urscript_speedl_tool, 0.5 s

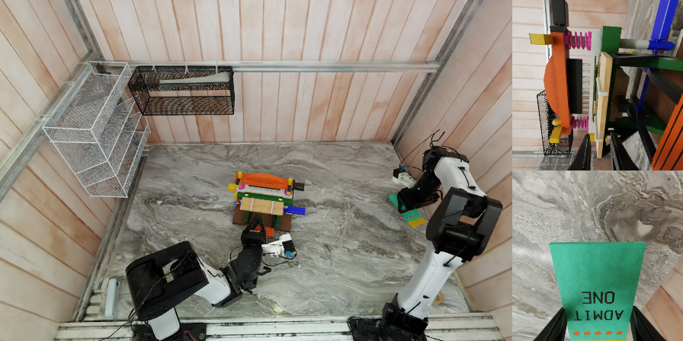R 527 808 493, -1 100 -1, 95 1 31, 59. L 11 744 408, 18 3 98, 7 100 -5, 19. Camera 887, 0 78 63, 100 0 0

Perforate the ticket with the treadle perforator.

speedl(in_tool([0.034, -0.154, -0.204, -0.02, 0.54, -0.34]), a=5) # right
rq_move(198) # right
speedl(in_tool([-0.002, -0.007, -0.010, -0.10, 0.11, -0.43]), a=5) # left
rq_move(191) # left
